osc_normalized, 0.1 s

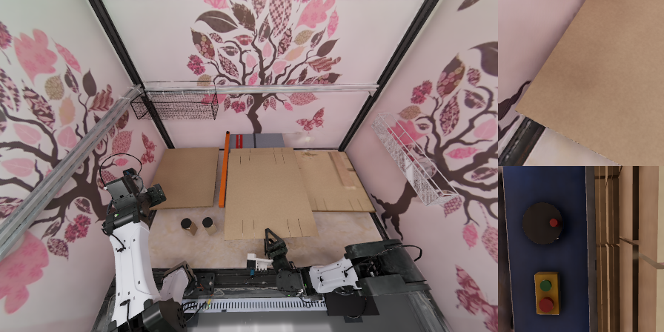R 140 -7 136, 94 34 -8, 9 -2 100, 59. L 269 455 247, 67 35 -66, 46 -89 0, 75. Camera -58 63 800, 64 0 -77, -2 -100 -1

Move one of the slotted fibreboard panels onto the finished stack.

[-0.040, -0.002, 0.001, -0.020, -0.007, 0.006, -0.27, 0.000, 0.000, 0.000, 0.000, 0.000, 0.000, -0.64]
